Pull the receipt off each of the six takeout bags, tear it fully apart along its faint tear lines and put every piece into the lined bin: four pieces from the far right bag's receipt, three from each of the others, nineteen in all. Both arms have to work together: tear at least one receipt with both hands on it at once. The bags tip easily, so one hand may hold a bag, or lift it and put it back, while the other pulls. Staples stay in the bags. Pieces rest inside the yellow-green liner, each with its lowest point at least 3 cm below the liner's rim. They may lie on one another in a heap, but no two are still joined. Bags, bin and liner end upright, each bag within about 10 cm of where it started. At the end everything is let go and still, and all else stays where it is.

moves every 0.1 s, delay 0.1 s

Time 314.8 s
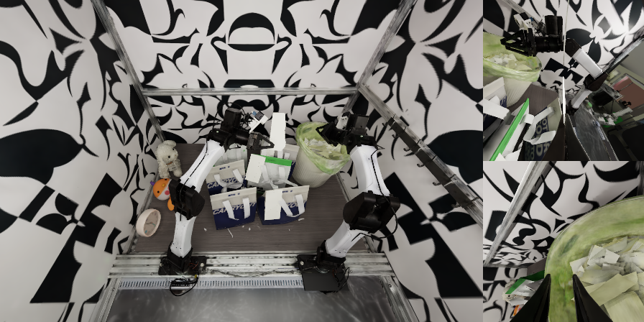C550 R596631411469547583574566491031 L536619369595512472485441421000

R432439489529470518500
R433442474527467515500
R433438462527465513500
R435439448527463511500
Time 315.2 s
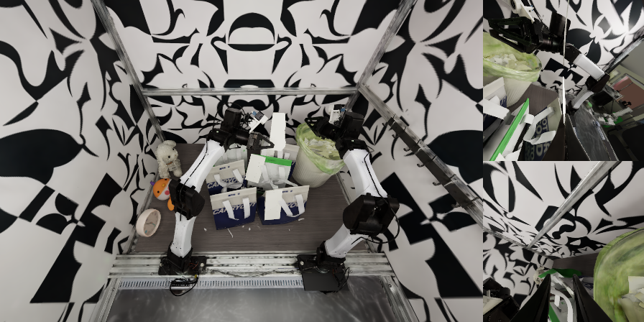C550 R577618410440518578559576528031 L536619369595512472485441421000

R437443438527462509500
R443455431524462505500
R449464428523462502500
R462474439518470500500
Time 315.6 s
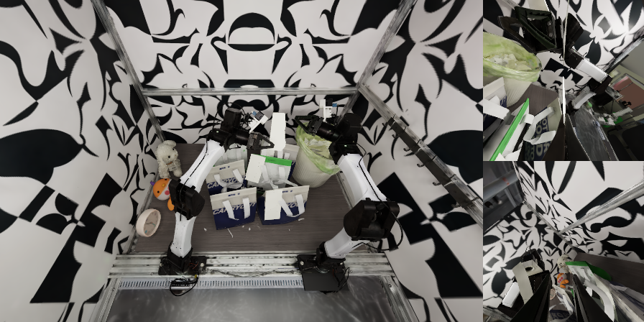C550 R556604392413495548532568566031 L536619369595512472485441421000

R473482450514477499500
R485488467509486499500
R492493479505492500500
R496496487502496500500
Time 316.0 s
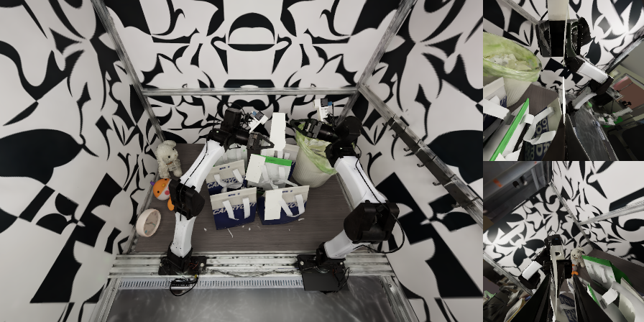C550 R550600382405491530519559579031 L536619369595512472485441421000

R497498491
R498499493
R498499494
R498499495
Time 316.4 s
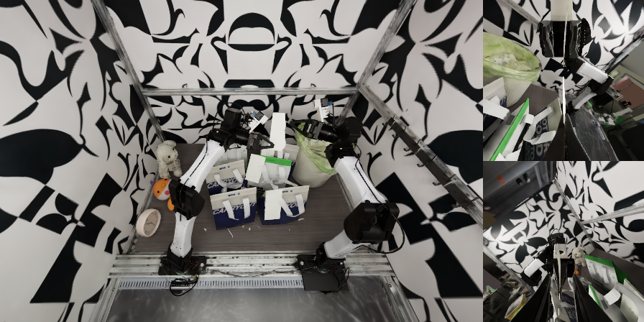C550 R550600381405491529518558579031 L536619369595512472485441421000

R499499497
hold
hold
hold
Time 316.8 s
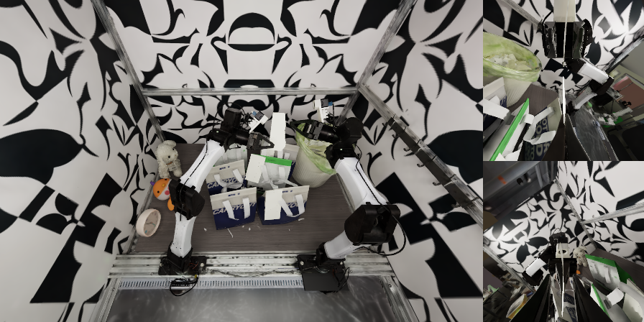C550 R550599379404491528518558579031 L536619369595512472485441421000

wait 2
R497500502
R494499502
R486499504
R481497507
R477495510
R477493514501503500500
